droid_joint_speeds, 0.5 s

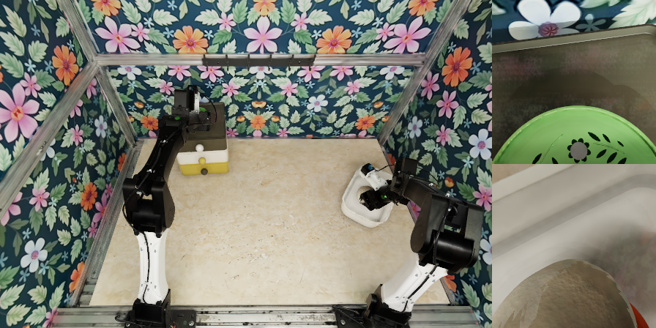R joints -20 104 65 -28 -15 -45, 394 -404 53, 43 10 -90, 45 -89 11, 75. L joints -7 128 127 -35 -1 -1, 622 232 237, 79 -8 -60, -10 -99 0, 66. Camera -115 62 884, 63 -1 -78, -1 -100 0

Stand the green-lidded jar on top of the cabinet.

[0.00, 0.08, -0.08, 0.08, 0.00, -0.01, 0.49, 0.00, -0.01, -0.10, 0.05, 0.01, 0.01, 0.53]
